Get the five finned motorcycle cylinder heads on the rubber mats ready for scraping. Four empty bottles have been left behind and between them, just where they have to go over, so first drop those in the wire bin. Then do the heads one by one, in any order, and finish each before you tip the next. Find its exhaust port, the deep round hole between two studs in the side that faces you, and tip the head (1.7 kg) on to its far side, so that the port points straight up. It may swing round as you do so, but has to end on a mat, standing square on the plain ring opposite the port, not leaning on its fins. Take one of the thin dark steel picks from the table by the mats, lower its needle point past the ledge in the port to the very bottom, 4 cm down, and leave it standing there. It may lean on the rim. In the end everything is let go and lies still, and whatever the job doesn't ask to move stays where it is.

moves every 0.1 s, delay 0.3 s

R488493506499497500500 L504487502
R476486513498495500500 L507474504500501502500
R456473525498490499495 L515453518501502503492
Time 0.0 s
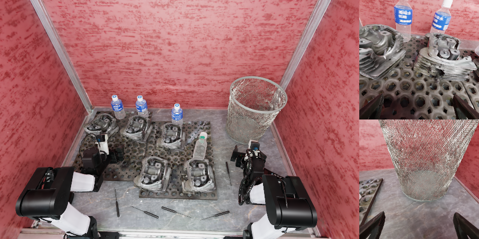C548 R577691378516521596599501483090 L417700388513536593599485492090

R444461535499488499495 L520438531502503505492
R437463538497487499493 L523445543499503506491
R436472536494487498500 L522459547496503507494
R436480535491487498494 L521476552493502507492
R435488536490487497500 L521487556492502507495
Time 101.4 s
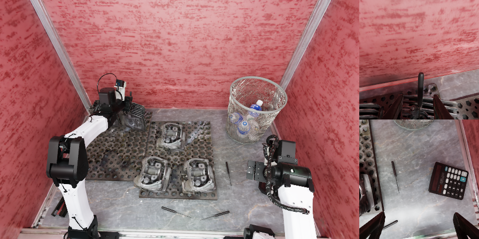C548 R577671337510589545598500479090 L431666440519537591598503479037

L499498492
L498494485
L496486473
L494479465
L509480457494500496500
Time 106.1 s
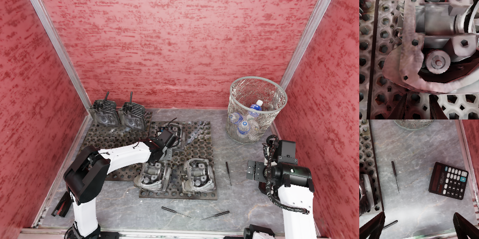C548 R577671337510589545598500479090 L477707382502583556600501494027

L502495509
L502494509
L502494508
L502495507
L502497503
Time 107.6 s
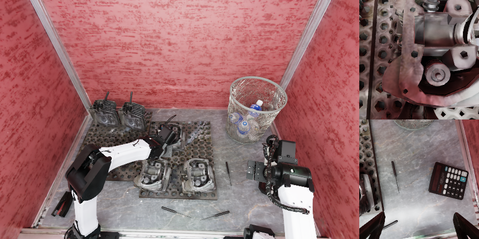C548 R577671337510589545598500479090 L477707385504583555600500492011

L504477510507500495490
L510458519514499491490
L512444524518498489490
L515430529521498487490
L514425530521498487490
L514420531522498487490
L514415530522497487490
L515409530523497487490
L514405527524496486490
L513403524525496486490
L511404517524495486490
L510403512524495486490
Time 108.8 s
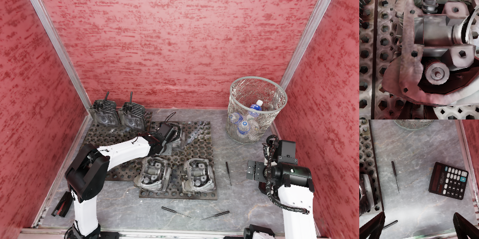C548 R577671337510589545598500479090 L477704386504584554600501491011

L508403508523495487490
L508404507523494487490
L510406510522494487490
L510407514521495487490
L510405528517495488490
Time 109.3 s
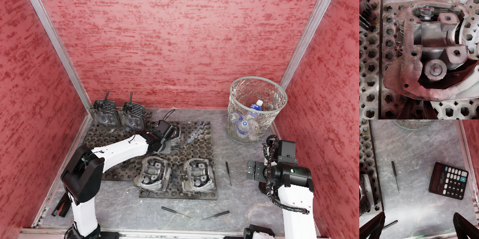C548 R577671337510589545598500479090 L476699384504585553600501491011

L509404540512495488490
L509415553514496489490
L503438560515495493490
L496464554513496498490
L494479554512497502490
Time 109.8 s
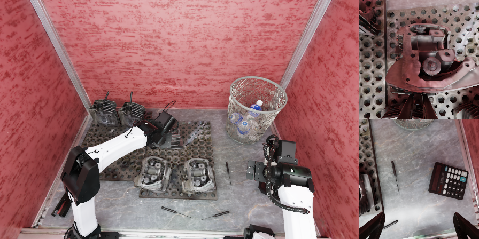C548 R577671337510589545598500479090 L478686386506587550600498491011

L491490556511497502490
L488501556509497504490
L486513551506498505490
L485523545503499507490
L487527535501499507490
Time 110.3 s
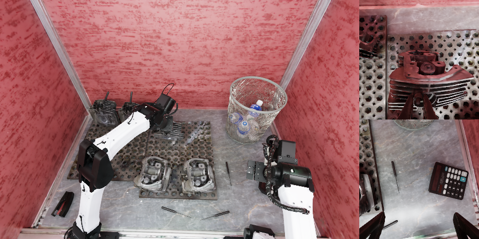C548 R577671337510589545598500479090 L479680402508585553600495491010

L488531531500499508490
L489533526500499507490
L491535524500499507490
L493535518498499507490
L496535514497499507490
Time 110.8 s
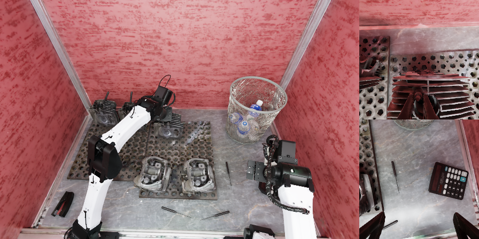C548 R577671337510589545598500479090 L478680418509580559600496491011

L499520506498499505526
L501506500499498503526
L500499497500498503520
L501491495501499502500
L501483490504499501500
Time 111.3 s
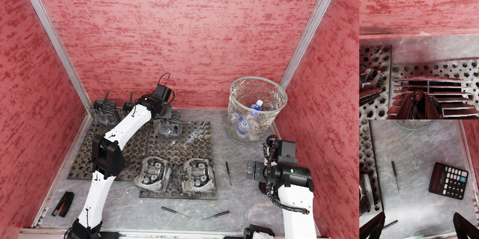C548 R577671337510589545598500479090 L477681424507578562600498491025

L500475485506499501500
L499470480507499501500
L502464478508499500500
L506468485508500499500
L506476491506500499500
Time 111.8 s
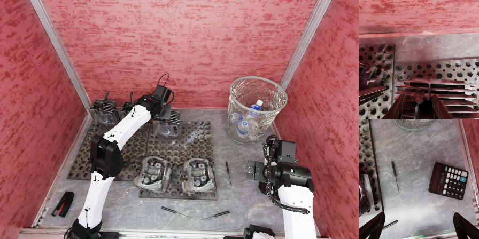C548 R577671337510589545598500479090 L475680422505578562600500492035

L504484495505499499500
L503489495503499500500
L503490495503499500500
L503488495503499499500
L503489495
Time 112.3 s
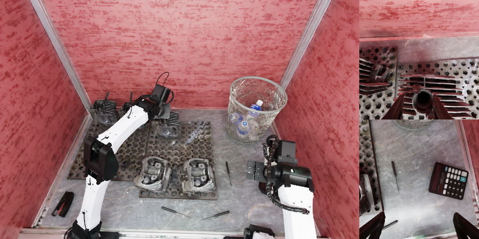C548 R577671337510589545598500479090 L475674419505575566600500492035

L503489496
L501492498
hold
L500502500
L500504500
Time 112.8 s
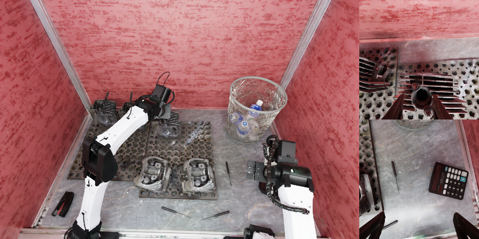C548 R577671337510589545598500479090 L476671418505573568600500492035

L500504500
L500504500
L500503500
hold
hold
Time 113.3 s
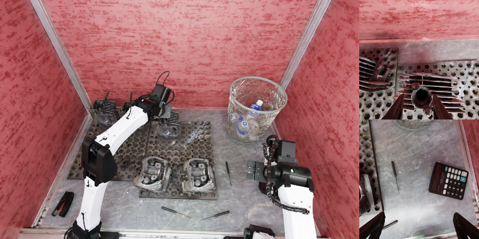C548 R577671337510589545598500479090 L476671418505573568600499493035

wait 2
R490499491500493500496 L487497497499500501500
R481499482499486500500 L474492493498499501500
R463502469497475499488 L453484483496498501500
R448507460495467498491 L436473477496497501500
R437517457493462498486 L426471468496497501500
R437523458491463497491 L428474461495498502500
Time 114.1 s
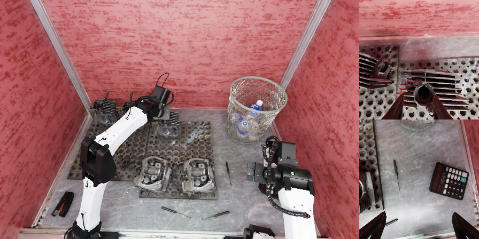C548 R573669334507588548599499488082 L472672416503575566600501494035

R438528464491466496486 L435485454493500502500
R440529471492470495491 L440493451491500502500
R440530478494473495487 L443500446490500501500
R438530485496474496491 L446502442490500501500
R433530492498474498487 L450505437490500500500
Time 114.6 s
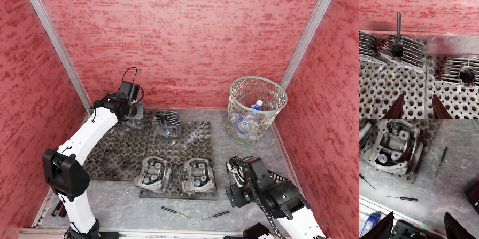C548 R544676317481591537587498549061 L441660402497577564600501503035

R429530495499473500492 L454507435491500500500
R426531499499472502488 L460513432491500499500
R423532501499470503492 L465517430490500499500
R428530502499472504491 L471523428490500498500
R433525503499473505495 L476526427490500497500
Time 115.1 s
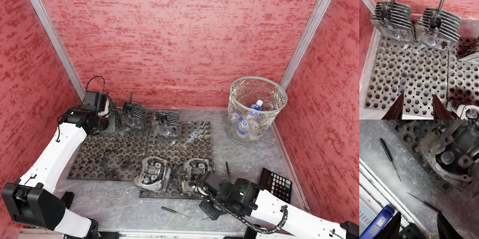C548 R522688312479595522564497576043 L420660382493581558600502509035

R443514504500478506495 L483529433491501497500
R451506505501482507500 L490529440492501496500
R467500502501488506500 L496525454493502496500
R480498499501492505500 L500522464493503496500
R489497498500495503500 L502515480494503497500
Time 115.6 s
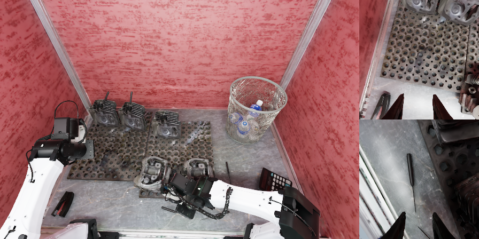C548 R501702314477597510539500592032 L406667354491585552599501515035

R492497497500496502500 L504511489495503498500
R493497497499496502500 L504507495496503498500
R494498497499497502500 L503506496496503498500
R494498498 L503505496496503498500
R496499498 L503505496496502498500
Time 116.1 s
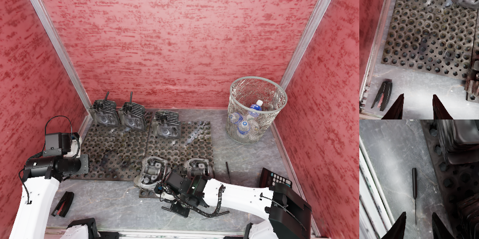C548 R496703314472596510533500594031 L404672343492587549599500516035

R498500499 L503504497497502498500
L502503498
hold
hold
hold
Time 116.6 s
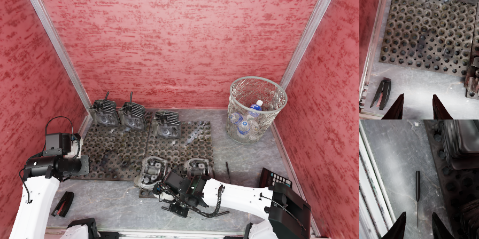C548 R494702314471595508531501595031 L405673343494588547599499514035

hold
hold
R494509502
R486519503
R477532504
R470538505501502500500
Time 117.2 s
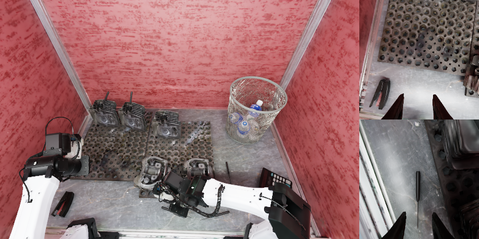C548 R494702314471595508531501595031 L405674342495588547599499513035

R475531505501502502500
R482522506502503503500
R488510507503503504500
R494508505503503503500
R500510502502503501500
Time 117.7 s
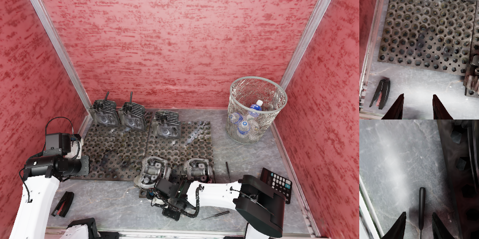C548 R487716314474596506529502596031 L405674342495588547599499513035

R504511500
R506511499500502498500
R507510499500502497500
R507508500500502497500
R508507500500502498500
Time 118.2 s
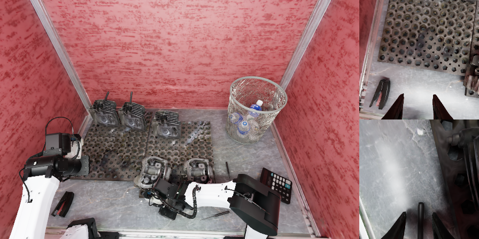C548 R483717316469595508530502595031 L405674342495588547599499513035

R507506500500502498500
R508507500500502498500
R507506500500502497500
R507505499500502498500
R507505499500502497500
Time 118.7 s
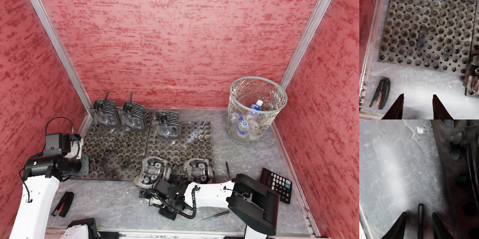C548 R483718316469595508530502595031 L405674342495588547599499513035

R507505498
R507505498499501497500
R507505498499500497500
R507505498499500497500
R507505498499500497500
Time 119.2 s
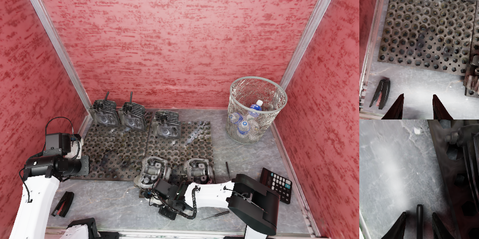C548 R483718316468594509532501595031 L405674342495588547599499513035

R507505498499500497500
R507505498499500497500
R507505498499500497469
R507505498499500497469
R507505498499500497488
R507505497499500497493
R507505497499500497493
R507505497499499497493
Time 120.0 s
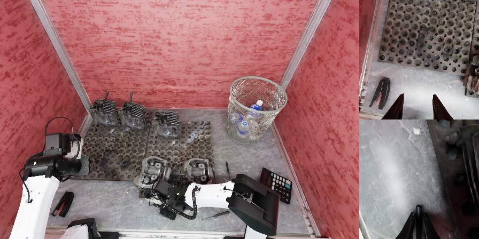C548 R483718316468594510532501595008 L405674342495588547599499513035

R507490497499499497493
R507475497499499497493
R511450502501502499493
R509425508503504504493
R506406519507508512493
R507400527509512516493
R510407535510515517493
R510413539511516516493
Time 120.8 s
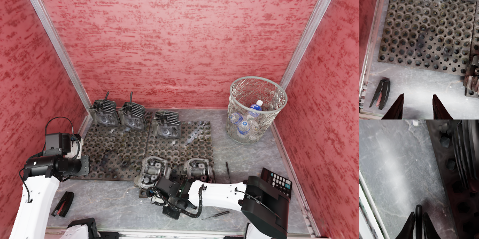C548 R487708316472595510534500594008 L405674342495588547599499513036

R505418546512517518493
R500418551513518520493
R495419558515519522493
R491419563516520524493
R485421568517520526493
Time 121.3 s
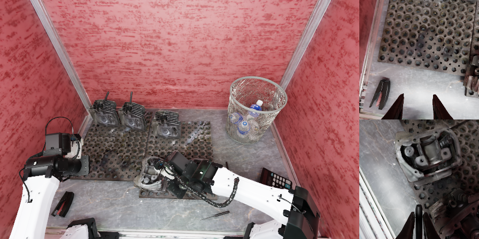C548 R491679330460587529552496585008 L405674342495588547599499513036

R480424573518520527493
R474432578519520527493
R472435581520520527493
R468440583520519528493
R465442585521519528493
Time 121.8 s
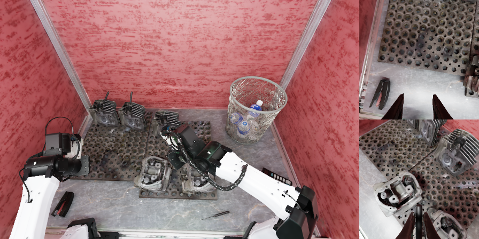C548 R489658357454570555576498565008 L405674342495588547599499513036

R466448578521517527493
R467452571520515525493
R475455556518512522493
R480454546517509520493
R489453529515506516493
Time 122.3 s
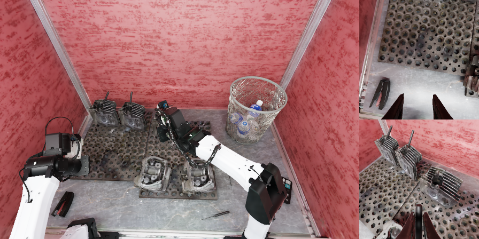C548 R478655383457554572587505549008 L405674342495588547599499513036

R494453519513504514493
R497454512511502512493
R497457510510501510493
R498459509510501509493
R498461509509501509493
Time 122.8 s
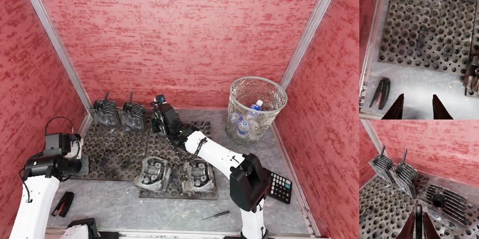C548 R473654395459543580591510541008 L405674342495588547599499513036

R498467507508501508493
R499477505506501505493
R500489502503500502493
R500496500
hold
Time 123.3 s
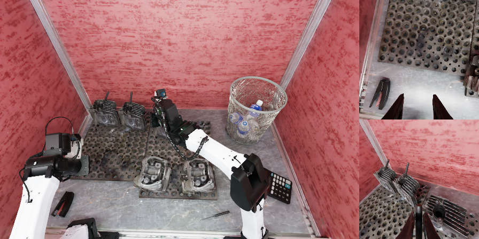C548 R472646398457535583590513541008 L405674342495588547599499513036

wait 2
R501500510504501502493
R503500521508501504493
R505502540515503507493
R506510553520503507493
R504517560522503507493
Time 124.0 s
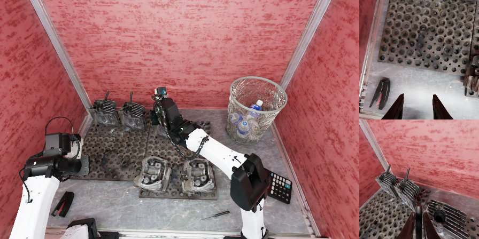C548 R472643399457530585590514541008 L405674342495588547599499513036

R503518560523503508493
R499511541520501507493
R496498524517499506493
R495487505514497505493
R493485497511497504493
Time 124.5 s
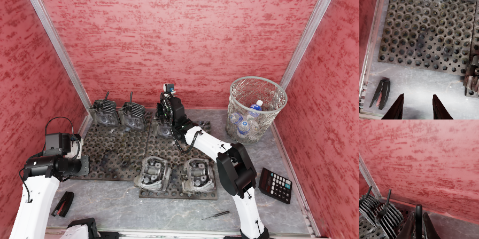C548 R478649422463507593592514536008 L405674342495588547599499513036

R493495495507497502493
R493510495503497500493
R493521495500497498493
R492531494499497497493
R492538493498498496493
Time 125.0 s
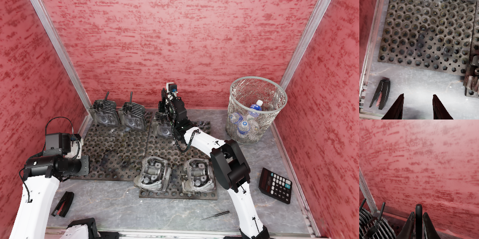C548 R479645426464490593592515537008 L405674342495588547599499513036

R491540492497498496493
R490542491497498496493
R490543491497498497493
R491542491498498497493
R492540492498498497493
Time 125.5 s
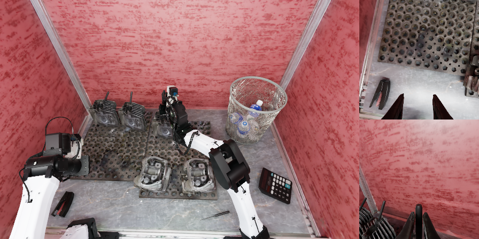C548 R479649425464489593591515538008 L405674342495588547599499513036

R493535493498498497493
R494530493498499497493
R494525494498499497493
R494524494497499497493
R493524495497499496493
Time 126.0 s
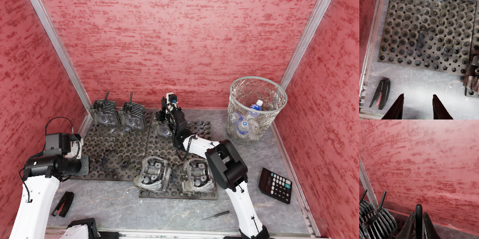C548 R478657423463489592591515539008 L405674342495588547599499513036

R494525495496499496493
R494525496496499496493
R494526496496499496493
R494522497497499496493
R496515498498499497493
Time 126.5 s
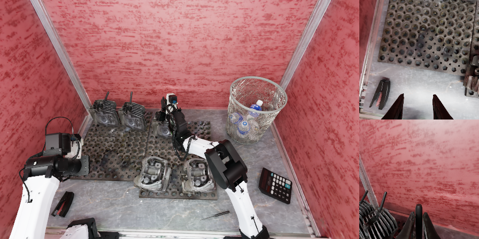C548 R478657423463488592591515539008 L405674342495588547599499513036

R499506499
hold
hold
hold
R500502500499500499540
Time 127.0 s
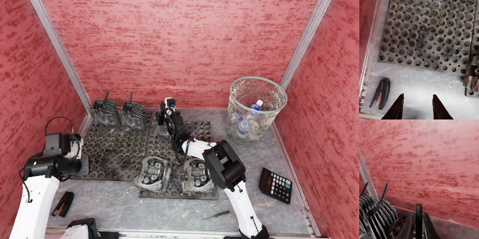C548 R476662422462491592591513539008 L405674342495588547599499513036

R500502500499500499540
R500501500499500499535
R500500500499500500509
R500499500500500500505
hold
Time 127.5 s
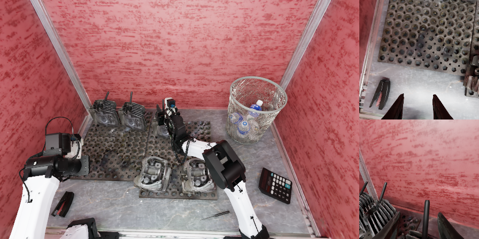C548 R477663421462492592591513539048 L405674342495588547599499513036

R500498500
R500498500
R503497493
R507497486
R512493474
R515477464503500503500
R511454449500499507500
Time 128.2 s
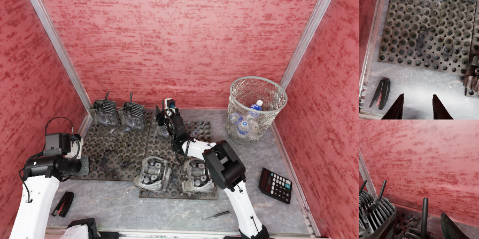C548 R477668420461496592591512539055 L405674342495588547599499513036

R506450440495498508500
R502453430487498508495
R502463426481498507495
R505484425476500504494
R509503426472502500500
